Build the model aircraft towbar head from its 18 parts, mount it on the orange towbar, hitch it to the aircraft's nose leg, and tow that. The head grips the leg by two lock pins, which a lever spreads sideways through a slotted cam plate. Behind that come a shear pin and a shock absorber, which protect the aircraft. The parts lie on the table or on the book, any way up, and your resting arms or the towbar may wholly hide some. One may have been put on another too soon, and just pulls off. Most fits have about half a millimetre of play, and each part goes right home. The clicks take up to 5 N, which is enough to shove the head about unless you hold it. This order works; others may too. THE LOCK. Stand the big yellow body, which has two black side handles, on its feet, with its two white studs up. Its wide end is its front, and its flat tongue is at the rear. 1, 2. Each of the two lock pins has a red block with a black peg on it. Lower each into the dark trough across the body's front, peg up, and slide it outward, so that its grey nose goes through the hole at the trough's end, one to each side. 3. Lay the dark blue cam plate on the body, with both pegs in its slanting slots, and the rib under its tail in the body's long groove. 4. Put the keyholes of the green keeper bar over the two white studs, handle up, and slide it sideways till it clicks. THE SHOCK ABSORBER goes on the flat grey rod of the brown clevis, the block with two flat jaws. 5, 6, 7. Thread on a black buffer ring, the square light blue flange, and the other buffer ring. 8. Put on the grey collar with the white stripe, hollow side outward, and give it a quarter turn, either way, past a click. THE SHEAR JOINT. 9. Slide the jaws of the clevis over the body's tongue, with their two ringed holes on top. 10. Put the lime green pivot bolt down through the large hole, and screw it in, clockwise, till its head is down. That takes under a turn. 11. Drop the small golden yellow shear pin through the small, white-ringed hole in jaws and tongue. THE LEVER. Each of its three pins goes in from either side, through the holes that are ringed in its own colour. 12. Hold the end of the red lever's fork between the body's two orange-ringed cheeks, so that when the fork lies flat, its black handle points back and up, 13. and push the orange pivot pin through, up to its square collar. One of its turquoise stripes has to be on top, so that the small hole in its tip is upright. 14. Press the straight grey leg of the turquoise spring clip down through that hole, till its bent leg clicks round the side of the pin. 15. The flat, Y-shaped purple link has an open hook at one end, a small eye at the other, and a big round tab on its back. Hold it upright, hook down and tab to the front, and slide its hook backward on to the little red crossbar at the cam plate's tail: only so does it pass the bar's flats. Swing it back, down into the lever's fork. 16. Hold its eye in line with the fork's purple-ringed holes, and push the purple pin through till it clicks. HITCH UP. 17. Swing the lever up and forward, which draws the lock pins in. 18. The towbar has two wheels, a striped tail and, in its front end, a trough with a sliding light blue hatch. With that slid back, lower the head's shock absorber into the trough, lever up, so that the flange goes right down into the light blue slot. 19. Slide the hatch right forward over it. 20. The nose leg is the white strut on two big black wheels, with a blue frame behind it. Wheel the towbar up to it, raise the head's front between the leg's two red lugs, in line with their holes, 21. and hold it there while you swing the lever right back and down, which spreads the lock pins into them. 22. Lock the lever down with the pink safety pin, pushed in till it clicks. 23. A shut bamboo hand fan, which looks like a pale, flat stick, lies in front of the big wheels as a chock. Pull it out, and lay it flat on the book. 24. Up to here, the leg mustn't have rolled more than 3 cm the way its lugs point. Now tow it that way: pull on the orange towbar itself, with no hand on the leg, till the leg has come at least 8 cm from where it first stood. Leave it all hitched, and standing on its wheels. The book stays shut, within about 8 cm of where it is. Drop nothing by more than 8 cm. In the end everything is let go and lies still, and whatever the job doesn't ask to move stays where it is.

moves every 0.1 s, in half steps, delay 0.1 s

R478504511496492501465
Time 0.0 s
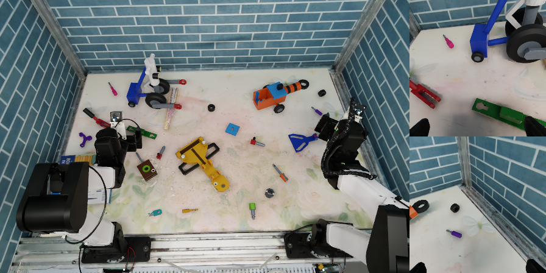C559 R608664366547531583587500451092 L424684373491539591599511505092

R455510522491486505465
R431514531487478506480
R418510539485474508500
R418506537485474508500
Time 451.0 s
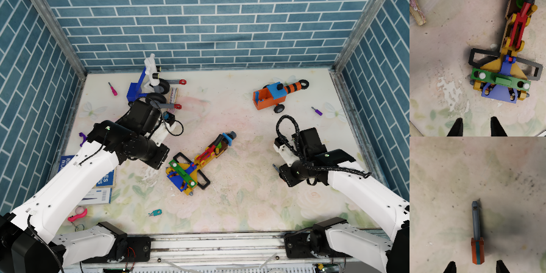C559 R563692331488595528588497548037 L463665334521593531584499446027

R515490480490496501500 L479508491495494505500
R515490480490496501500 L479508491495494505500
R508490483492496501500 L481508493495494505500
R506490487494496501500 L484508496495496505500
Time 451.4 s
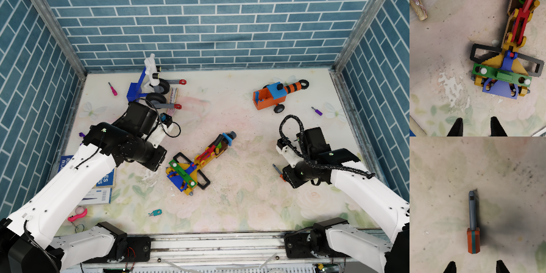C559 R565692329488596526587498549037 L462665332520593531585499447027

R501490490494498501500 L488508500495496505500
R501492494 L490508501495496505500
R501492494 L490508503497496506500
R501494494 L492508503497496506500
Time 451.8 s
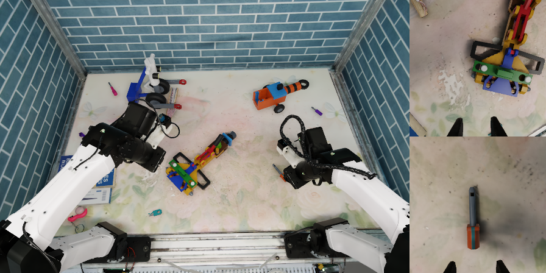C559 R565691329488596525587498550037 L461665332520593530585499447027

R501496494 L494506503497496504500
R501498494 L494506503
L495504503
hold
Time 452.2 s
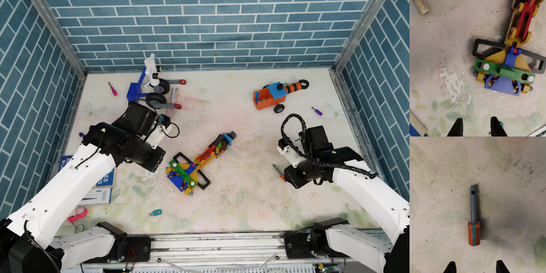C559 R565691328487596523587499550037 L460666332518594530586500449027

hold
hold
hold
R495520505
R493534509
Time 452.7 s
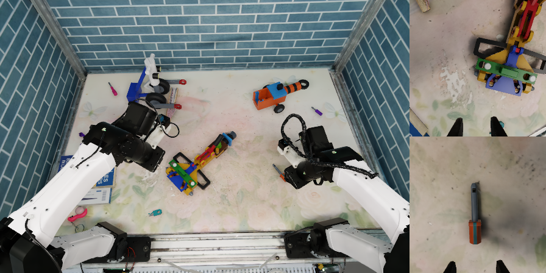C559 R565691328487597523587500550037 L460666332518594529586500449027

R490544511
R491542507
R491536507
R491530509
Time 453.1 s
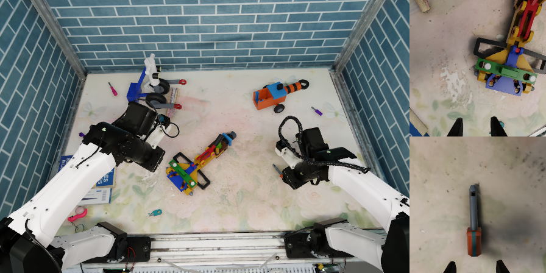C559 R565697330487597522587500550037 L460666332518594529586500449027

R493530505
R496524501
R496524501
R496524501
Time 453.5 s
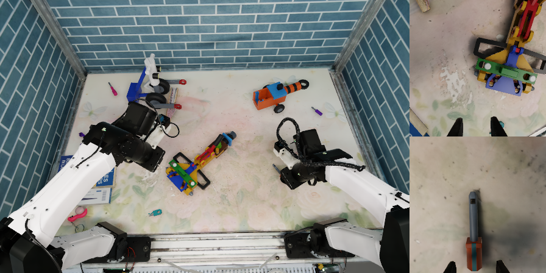C559 R564699331487596523587500550037 L460666332518594529586500449027

R496528499
R496528497
R496520497
R497516495
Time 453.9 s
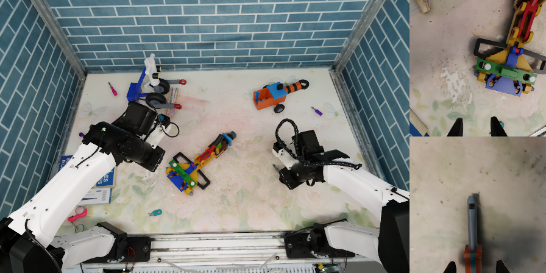C559 R564701331487596523587500550037 L460666332518594530586500449027

R497512495
R499512494
R499512492
R499512492
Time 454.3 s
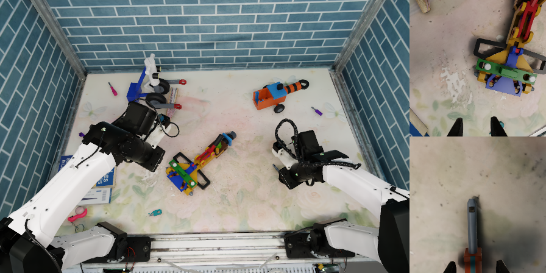C559 R564702331487596523587500550037 L460666332518594530586500449027

R499510494
R500504498
hold
hold
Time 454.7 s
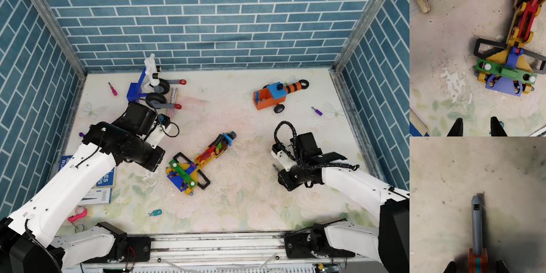C559 R563703330487596523587500550037 L460666332518594530586500449027

hold
hold
R502500500500498500469
R502500500500498500469
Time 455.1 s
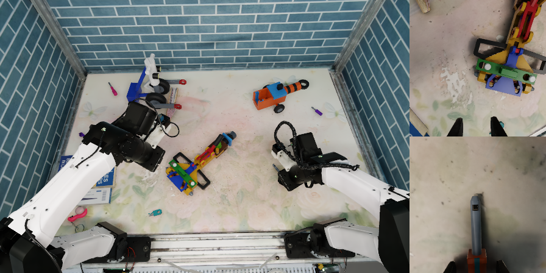C559 R563703330487596523587500549018 L460666332518594530586500449027

R502500500500498500485
R502500500500500500493
R502500500500500500493
R500500500500498500493
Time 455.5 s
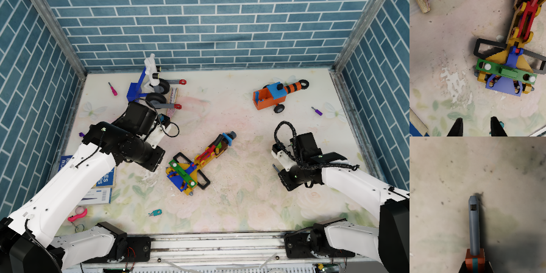C559 R563703330487596523587500549014 L460666332518594530586500449027

hold
hold
hold
hold
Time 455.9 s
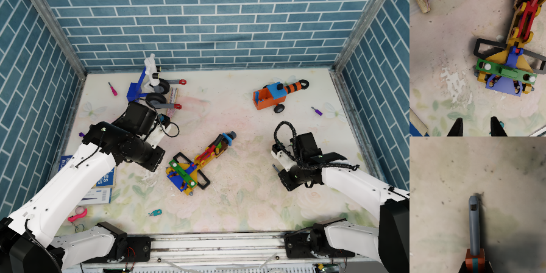C559 R563703330487596523586500550014 L460666332518594530586500449027

R485496504
R470492510502496500490
R453486516502494500490
R442482522502494502490
R430476526504496503490
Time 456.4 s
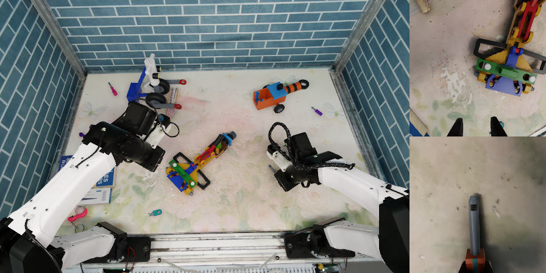C559 R557702331486597522583499556014 L460666332518594530586500449027

R419470529506498503490
R438474524
R437474517506504503490
R434476513504504503490
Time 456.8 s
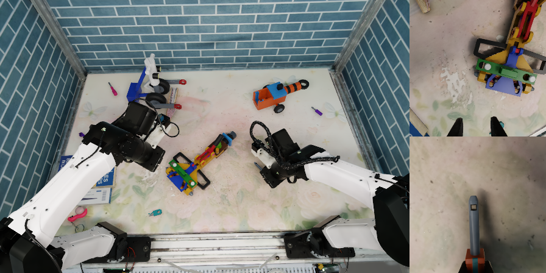C559 R546699333484596523580499560014 L460666332518594530586500449027

R422476511504500503490
R414474506504500503490
R417476498504502503490
R416476494504502503490
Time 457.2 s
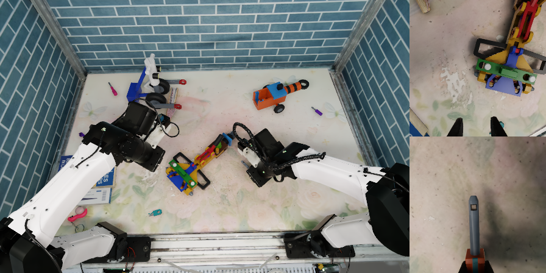C559 R532696332481595524576499565014 L460666332518594530586500449027

R417478488503502505490
R417480486503502505490
R420480483503502505490
R445484492504506503490
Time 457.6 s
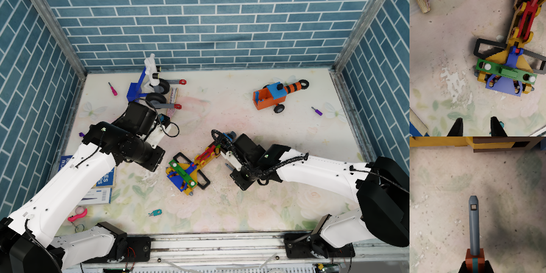C559 R520695329479595524573499568014 L460666332518594530586500449027

R452486493504506503490
R458488494502506502490
R454488494
R456488494502504502490
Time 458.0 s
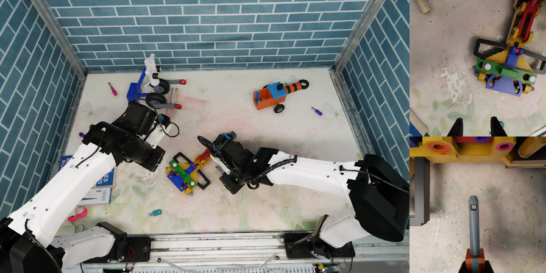C559 R513694327477594524572500569014 L460666332518594530586500449027

R468488498502506502490
R475494505502506502490
R480496513502506500490
R479496519502506500490
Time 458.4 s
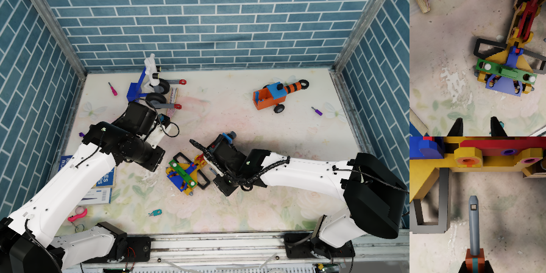C559 R509694326477594524572500569014 L460666332518594530586500449027

R477496521504506503490
R477494521504506503490
R479494523504504503490
R479492521504504503490
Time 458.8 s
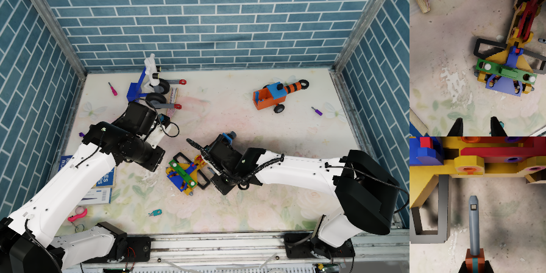C559 R507695327478595524572500569014 L460666332518594530586500449027

R483490518503504505490
R486490512503504505490
R486490512504504503490
R486490512504504503490
R488490512504504503490
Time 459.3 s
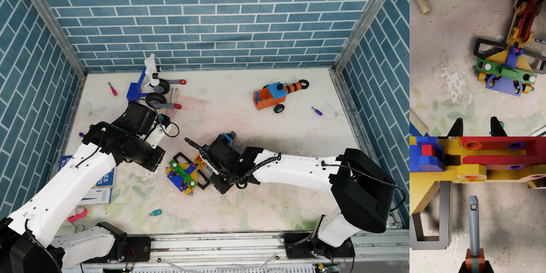C559 R506694328478594524573500569014 L460666332518594530586500449027

R490492511504504503490
R495496505
R497498504
R497498504
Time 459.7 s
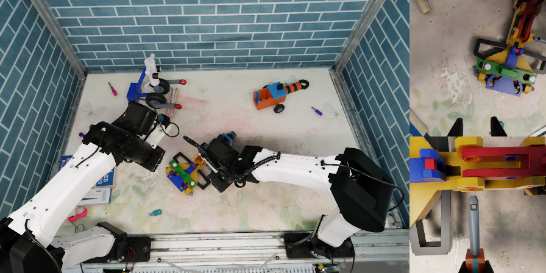C559 R506694329478594526574499568014 L460666332518594530586500449027

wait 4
R498502498
R494502497498498500490
R494502497
R496500497
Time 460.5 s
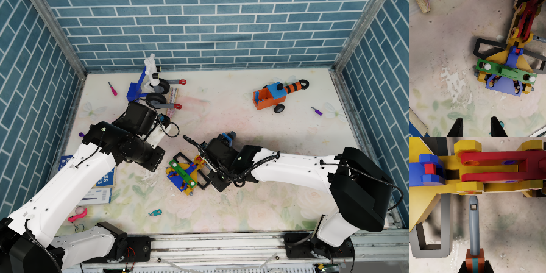C559 R505694330477594526574499567014 L460666332518594530586500449027

R499500496
R499500494
R499500494
R499500496
R499500496
R501500494
R501500494
R501502494
R501502494
R503502496
R503502496
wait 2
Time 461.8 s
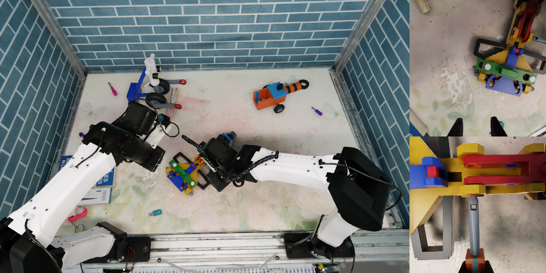C559 R505694329478594525574499568014 L460666332518594530586500449027

R500500500
hold
R499500504
R499500508498502498490
R497500508
R497500508
R499500506
R501500506
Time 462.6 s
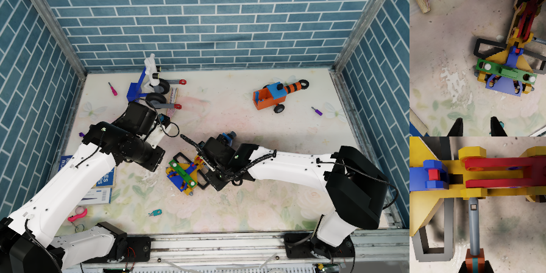C559 R504694330478594525574499568014 L460666332518594530586500449027

R499500508
R499500508
R497500510
R497500510
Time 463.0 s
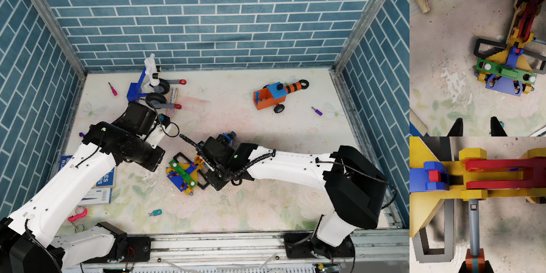C559 R503694330479595525574499568014 L460666332518594530586500449027

R497500510
R497500508
R497500508
R497500508
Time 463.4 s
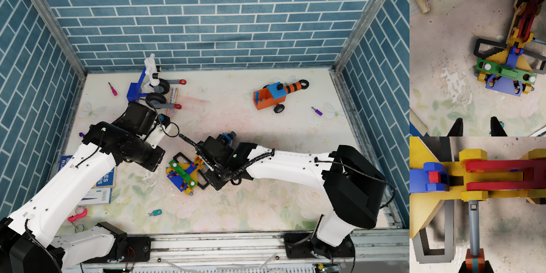C559 R503694330479595524574499568014 L460666332518594530586500449027

R497500508
R497500508
R497500506
R497500506
R497500504
R497500504
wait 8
R493500507
R488498514
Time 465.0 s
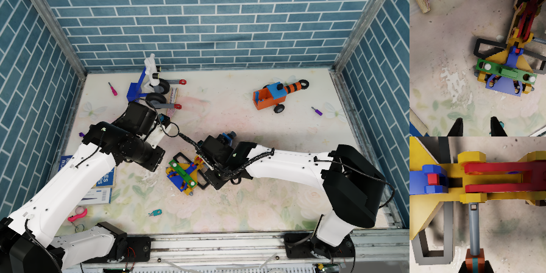C559 R503694331478594525574499568014 L460666332518594530586500449027

R486498516
R490498513
R493498509
R493498509
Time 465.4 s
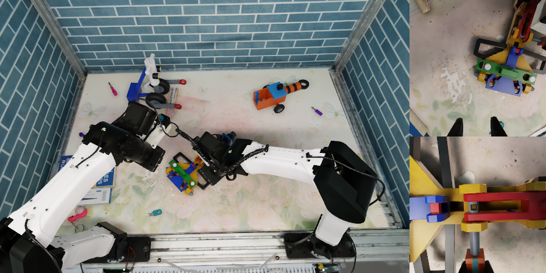C559 R499694335477594526574500567014 L460666332518594530586500449027

R495498507
R495498507
R495498505
R497498504
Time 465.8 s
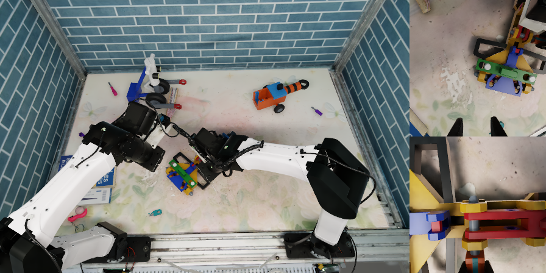C559 R497694338477594526574500567014 L460666332518594530586500449027

R495498505
R495498505
hold
hold
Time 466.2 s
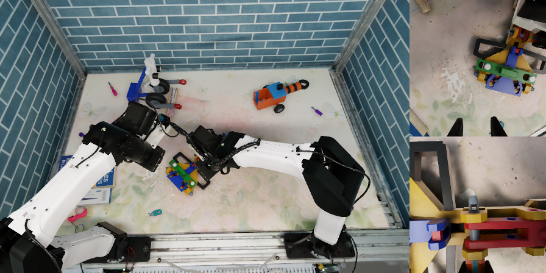C559 R496694338479595525574499568014 L460666332518594530586500449027

hold
hold
R500500502500500500514 L500500500500500500511
R500498502500500500512 L500500500500500500511
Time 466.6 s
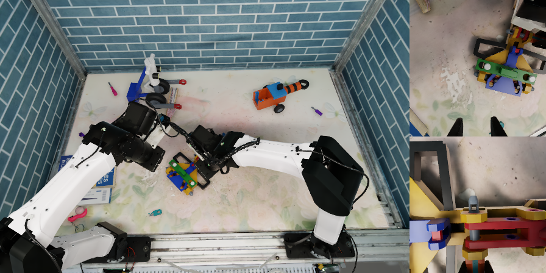C559 R496694338479595525574499568015 L460666332518594530586500449031

R498498502500500500510 L500500500500500500507
R505496495
R507496493
R507498491
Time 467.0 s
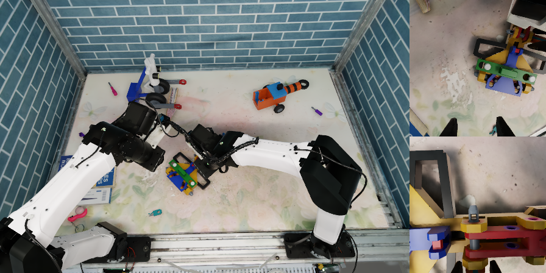C559 R495694340477594526574499568025 L460666332518594530586500449038

R507498491
R507498491
R508484489 L504512486497508504500
R506468487 L504522474495516507500
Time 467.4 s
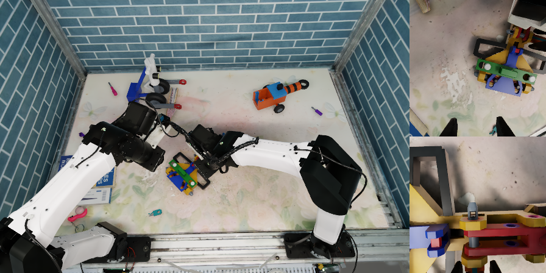C559 R496694339479595524574499568025 L460666332518594529586500448038

R508450485 L504540454490528513500
R512434486 L501556437486538516500
R532432472 L496562427485544520500
R550438459 L491560422485546520500
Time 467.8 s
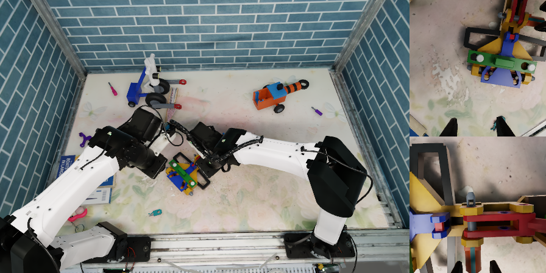C559 R498687338479595525574499568025 L461672326516596522578502437038

R559456452 L489556422485548520500
R564476448 L485556423485548520500
R544496462 L479556422485550520500
R526506475 L476552426485546518500
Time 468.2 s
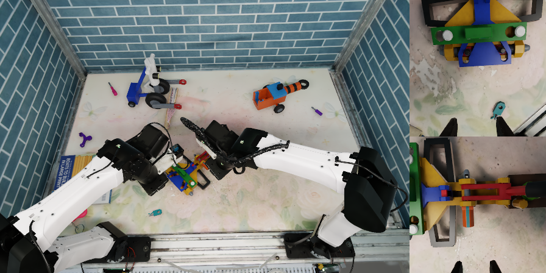C559 R506680332477594526574499568025 L460682314511599511558503419038

R510508485 L478538442488536514500
R506508487 L479530451490532513500
R506508487 L478528455490528513500
R506508487 L476528452490526513500
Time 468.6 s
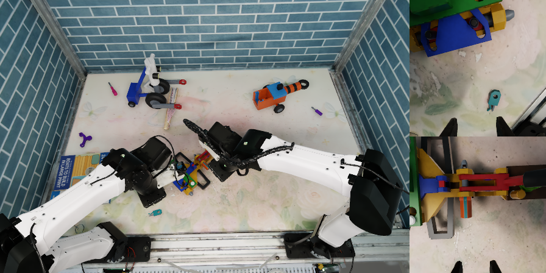C559 R506681331478594525573499568025 L458686308507600507546503411038

R505506491 L478526456490522511500
R505500497 L481520465491518509500
R502496498 L482518467491516509500
L482516467491514509500
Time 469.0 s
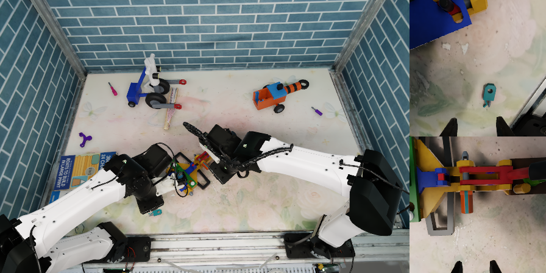C559 R507681330478595524574499568025 L457688305505600504539502408038

L481518465491514509500
L479520465491514509500
L478518467491514509500
L482514471493512509500
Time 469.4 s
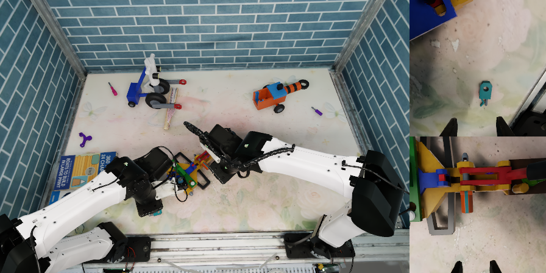C559 R507681330478594525574500567025 L456690303504600503534501406038

L483510475493508507500
L485508478493506507500
L485508480493504507500
L485508480493504507500
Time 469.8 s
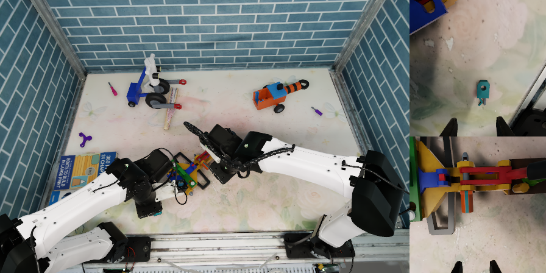C559 R507681330478594524574500567025 L456690303503600502532501405038

L485508480493504507500
L486508482495504505500
L492504487
L495500493
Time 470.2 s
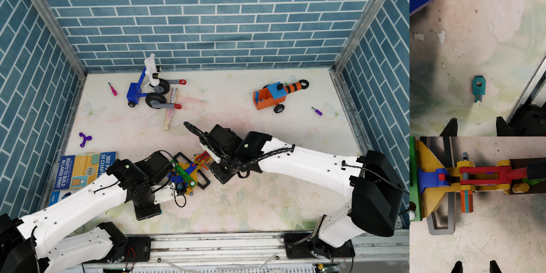C559 R507681330478594524574500567025 L454691300501600500531500405038

hold
hold
hold
hold
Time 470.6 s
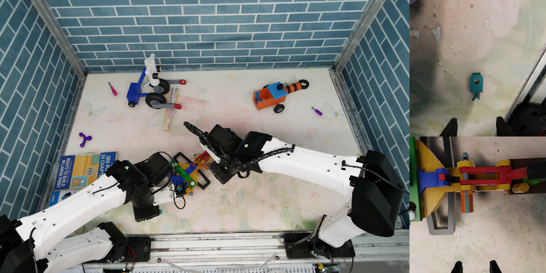C559 R507681330478594524574500567025 L454691300500600500530499405038

L502520502
L502534502500502500500
L502544502500504500500
L507536507
L510530512505504497500
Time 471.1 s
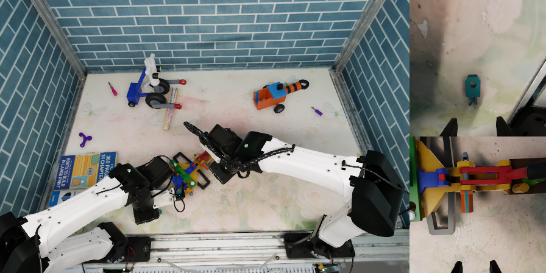C559 R507681330478594524574500567025 L453697299499600498529498404038

L512524512505502495500
L511524510
L509516509
L509516509
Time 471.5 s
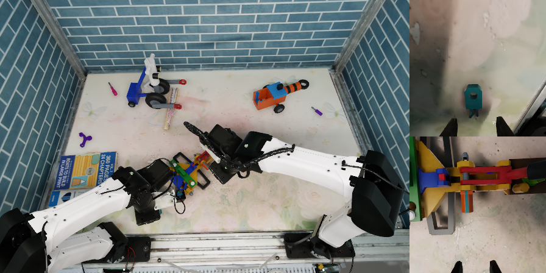C559 R507681330478594524574500567025 L453700299500600499528499404038

L509516507
L507520505
L505520505
L507514507
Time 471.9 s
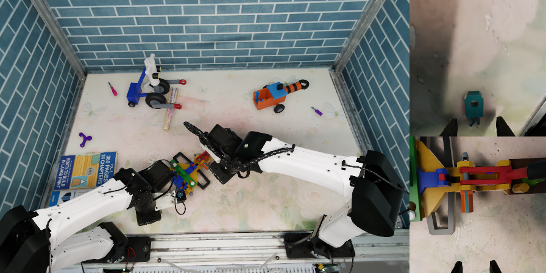C559 R507681330478594524574500567025 L453702299500600499528499404038

L507508507
L507504505
L505504505
L506504503
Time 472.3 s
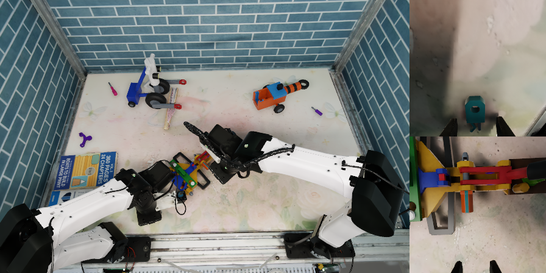C559 R507681330478594524574500567025 L453703300500600500528500404038

L504504503
L504504503
hold
hold
